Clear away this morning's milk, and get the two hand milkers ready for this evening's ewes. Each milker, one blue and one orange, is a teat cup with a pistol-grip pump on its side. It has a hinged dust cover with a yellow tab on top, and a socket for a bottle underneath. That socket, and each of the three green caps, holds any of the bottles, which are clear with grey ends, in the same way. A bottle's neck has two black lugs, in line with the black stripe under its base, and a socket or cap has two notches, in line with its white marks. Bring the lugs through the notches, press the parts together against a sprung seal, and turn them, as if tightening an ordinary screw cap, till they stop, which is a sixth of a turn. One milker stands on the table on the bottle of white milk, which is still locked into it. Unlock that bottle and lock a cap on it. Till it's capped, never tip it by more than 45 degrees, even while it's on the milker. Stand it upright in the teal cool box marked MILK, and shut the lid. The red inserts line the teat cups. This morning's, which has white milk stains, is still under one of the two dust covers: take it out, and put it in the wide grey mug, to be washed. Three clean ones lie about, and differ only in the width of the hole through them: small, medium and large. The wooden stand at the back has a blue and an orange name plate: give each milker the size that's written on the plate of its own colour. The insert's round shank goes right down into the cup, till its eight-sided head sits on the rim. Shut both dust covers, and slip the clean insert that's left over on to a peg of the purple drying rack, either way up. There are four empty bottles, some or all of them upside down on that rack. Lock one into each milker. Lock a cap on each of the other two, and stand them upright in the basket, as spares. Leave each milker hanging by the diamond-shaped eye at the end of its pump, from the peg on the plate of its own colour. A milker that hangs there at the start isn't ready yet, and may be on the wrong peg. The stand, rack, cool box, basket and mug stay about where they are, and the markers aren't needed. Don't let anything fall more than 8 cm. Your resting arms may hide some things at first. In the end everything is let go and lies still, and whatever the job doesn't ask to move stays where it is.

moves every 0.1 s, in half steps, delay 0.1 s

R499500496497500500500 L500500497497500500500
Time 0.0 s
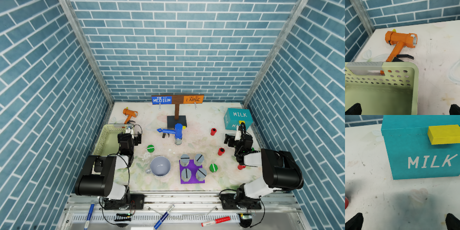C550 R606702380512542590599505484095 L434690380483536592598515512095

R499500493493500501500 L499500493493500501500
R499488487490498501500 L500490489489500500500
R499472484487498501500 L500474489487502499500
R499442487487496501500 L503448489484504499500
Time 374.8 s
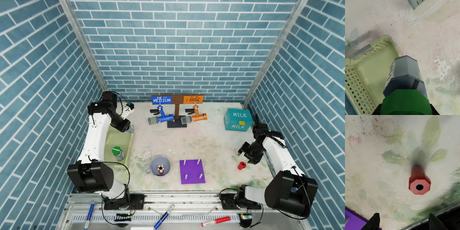C550 R604691335496600509570509430056 L437657369509594533587508452046

R527522476492498486500 L443552480453504510490
R518518479493496487500 L456548473458502506490
R513514482493496490500 L467542467460502503490
R511514480493496490500 L476536465465500501490
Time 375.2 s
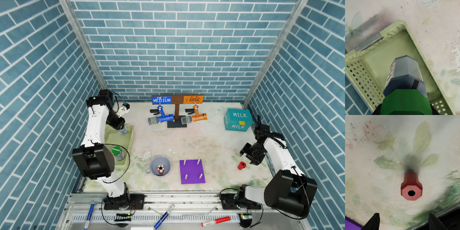C550 R607693334499600508570507429056 L426663373503598520587507451046

R508512480493496490500 L483532463467500499490
R508514480492496492500 L490528462470500499490
R506510483493496493500 L493526462472500497490
R506506489494498494500 L496524462472500497490
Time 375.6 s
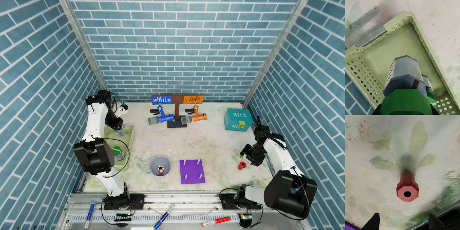C550 R608694333501600507570504429056 L422666374501599515587506451046

R503502494 L494524463470498496490
L494526463470498496490
L496526462472498494490
L501522459473498496490
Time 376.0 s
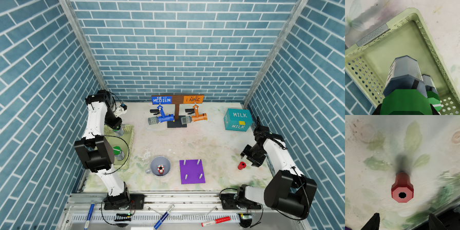C550 R609694332504600505571501429056 L420668375501599513587505451046

L506516458475498494490
L508514458476500496490
L510514456476500496490
L510514456475500494490
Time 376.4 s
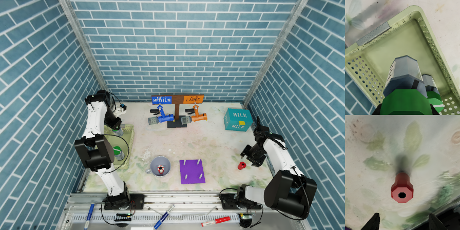C550 R609694332504600505571501429056 L419669375501599512587505451046

L510514456475500494490
L510514459477500494490
L510510465482500496490
L507504470487500496490
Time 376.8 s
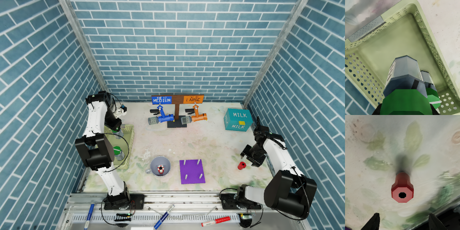C550 R609694332504600505571501429056 L420670373502600506587501451046

L504504479490500499490
L504502487493500499490
L501502493
hold
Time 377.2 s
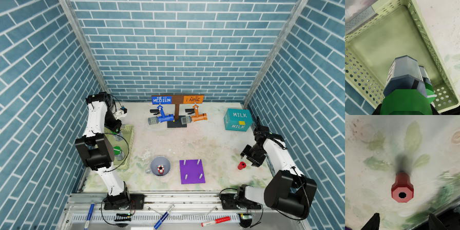C550 R609694332504600505571501429056 L420671370503600501587498451046

hold
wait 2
L500506506504500501490
L497512508507500501490
L499532510507500501490
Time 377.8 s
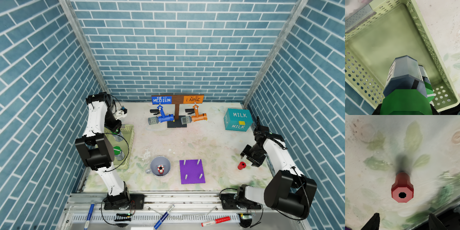C550 R609694332504600505571501429056 L420671370503600501587498451046

L497546508508500503490
L497560508510500501490
L497560511511500503490
L497536514516500504490
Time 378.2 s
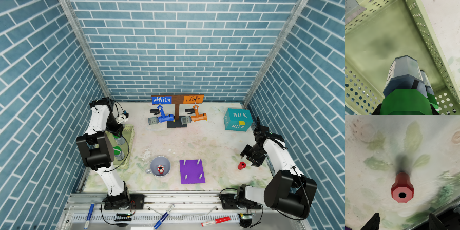C550 R609694332504600505571501429056 L421682369504600497587495451046

L496524516517500503490
L496518513516500504490
L499518507511500503490
L499514504510500501490
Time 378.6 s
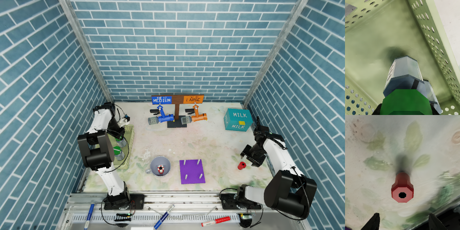C550 R609694332504600505571501429056 L420690370504600499587496451046

L499510504510500501490
L500508503508500503490
L500506500507500501490
L501504499507500501490
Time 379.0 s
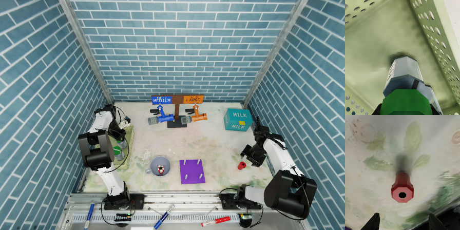C550 R609694332504600505571501429056 L420694370503600499587497451046

L501502499506500500490
L500502497
L501502496
L501504496
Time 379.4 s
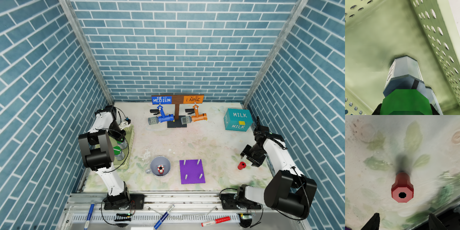C550 R609694332504600505571501429056 L420695369503600499587497451046

hold
hold
hold
hold
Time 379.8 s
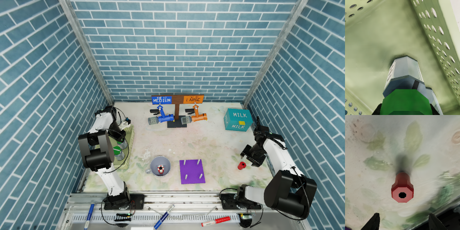C550 R609694332504600505571501429056 L420696369503600500587497451046

hold
hold
hold
hold
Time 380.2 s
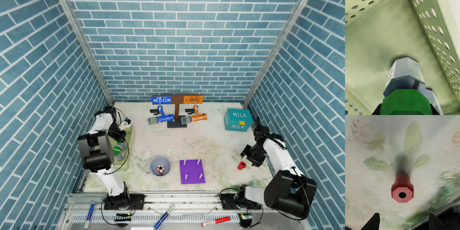C550 R609694332504600505571501429056 L420695369503600502587499451046

hold
R499508504503500500500 L501500499497500500523
R497514511506500500500 L501500499497500500523
R496532510 L501500499497500500521
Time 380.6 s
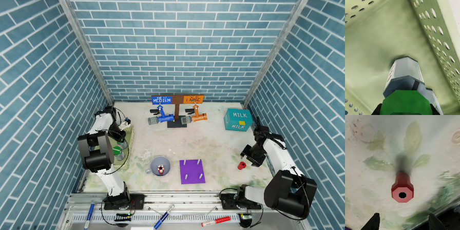C550 R609694332504600506571501429056 L420695369503600502587498451057

R494550506504500499500
R494564497 L501496496
R496566496500500500500 L503494494496500499500
R497556497500500500500 L503478492
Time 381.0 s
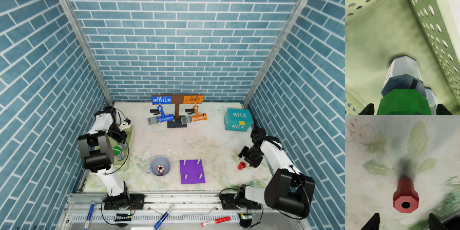C550 R608700332504600507571502430056 L421696368503600501587498451068

R499548496 L504462490494500500500
R499532496 L503462497
R499522496499500501500 L500456506
R499516496 L500458506503500500500
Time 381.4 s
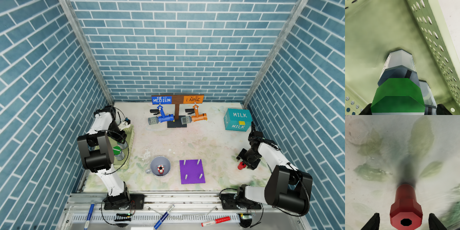C550 R608706332504600507571502430056 L421693367504600498587495451068

R499514493 L499456507
R497512492 L499460507
R499512490 L499464507504500501500
R497510489 L500472506
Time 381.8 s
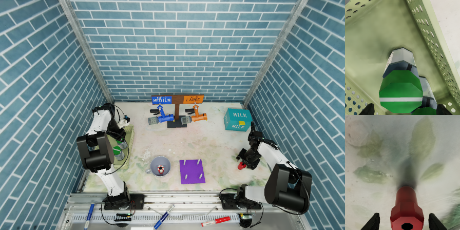C550 R608707332504600506571501430056 L421688367504600498587496451068

R499510490 L499472507506500503500
R497508492 L497470511508500503500
R497508492 L496466516508500503500
R497506492 L496468516508500503500
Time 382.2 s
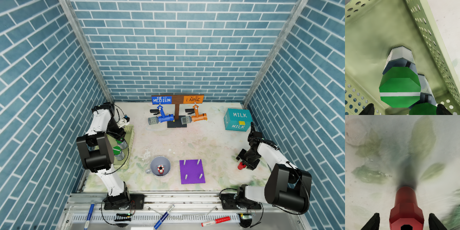C550 R608708332504600506571501430056 L421687367504600498587495451068

R499502496 L497472514508500503500
L499480510507500501500
L499482507507500501500
L497482508507500501500
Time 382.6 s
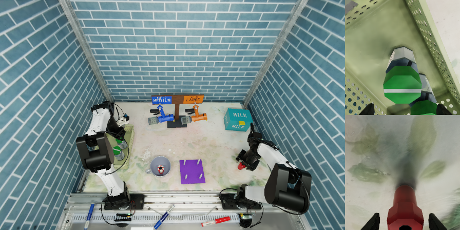C550 R607708331503600505571501430056 L421685368504600499587496451068

L497482508507500501500
L499482507506500503500
L499484507
L500490503
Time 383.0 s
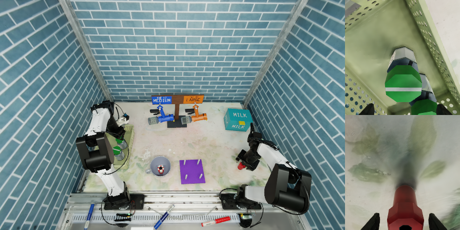C550 R607708331503600505571501430056 L421684368503600500587497451068

hold
hold
hold
R500500500500500500460
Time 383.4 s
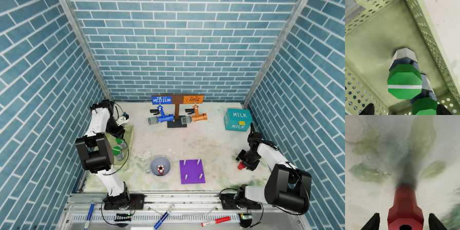C550 R607708331504600505571501430056 L420683369503600501587498451068

R500500500500500500460
R500500500500500500463
R500500500500500500465
R500500500500500500465
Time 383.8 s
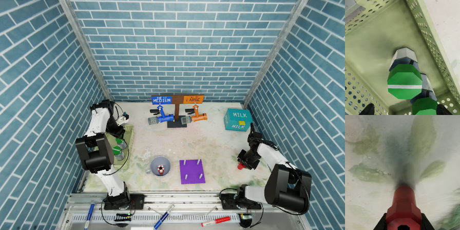C550 R607708331503600505571501430035 L420683369503600501587498451068

R500500500500500500465
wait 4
R499490493496502501490
R497478486493502501490
R487454499496508501490
R480432514499514499490
R463428537501516499490
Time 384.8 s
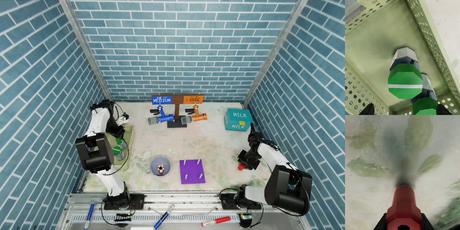C550 R606705330503600504571501429035 L420683369503600501587498451068

R448440541501516499490
R445456535497518500490
R438468528494518500490
R432470528494516500490
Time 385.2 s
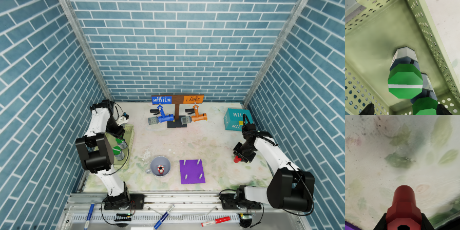C550 R598696338503600507569503428035 L420683369503600501587498451068

R424468531497514500490
R452476523497514500490
R451478518497516500490
R442478513496514499490
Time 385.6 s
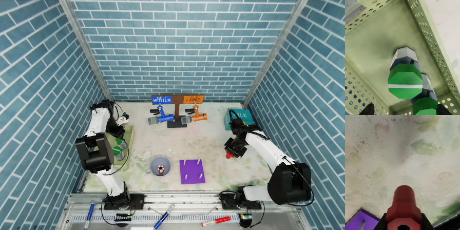C550 R587693342503600507568503427035 L420683369503600501587498451068

R422474516499510499490
R443478514499510499490
R446480509499514499490
R441480503497514497490
